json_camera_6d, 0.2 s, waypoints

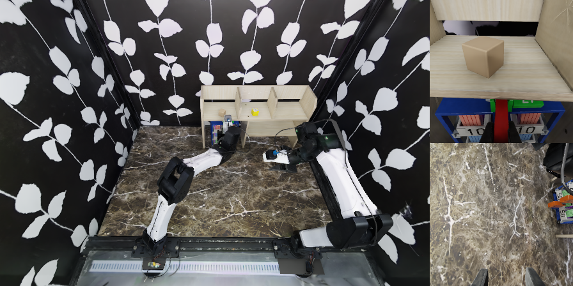R 234 91 729, -60 36 72, -3 -90 43, 38. L 60 -85 935, -5 -62 78, 100 -4 3, 12. Camera 883, 1 -64 -77
{"right": {"position": [0.234, 0.091, 0.729], "rotation": [-0.801, -0.233, -0.551, -0.031, -0.903, 0.428], "gripper": 0.038}, "left": {"position": [0.060, -0.085, 0.935], "rotation": [-0.009, -0.783, -0.621, 0.999, -0.035, 0.030], "gripper": 0.012}}

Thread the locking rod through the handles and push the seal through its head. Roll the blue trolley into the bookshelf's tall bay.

{"right": {"position": [0.234, 0.091, 0.729], "rotation": [-0.802, -0.235, -0.550, -0.029, -0.903, 0.428], "gripper": 0.039}, "left": {"position": [0.064, -0.091, 0.939], "rotation": [0.005, -0.780, -0.625, 1.000, 0.001, 0.007], "gripper": 0.000}}
